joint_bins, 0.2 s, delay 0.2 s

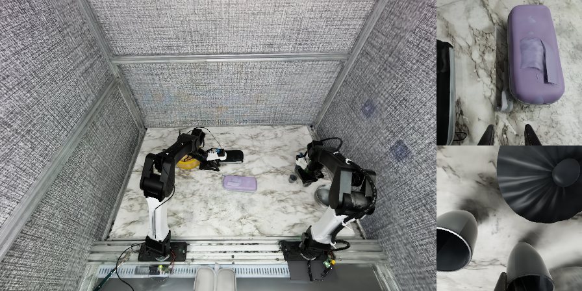R joints -12 100 67 -56 2 -22, 298 -372 50, 0 -4 -100, 17 -98 4, 5. L joints -17 119 92 -56 43 77, 363 70 98, -11 -68 -72, -99 13 3, 26. Camera -144 50 885, 64 2 -77, 0 -100 -2

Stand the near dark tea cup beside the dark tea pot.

128 128 128 128 128 128 1 128 128 128 128 128 128 73
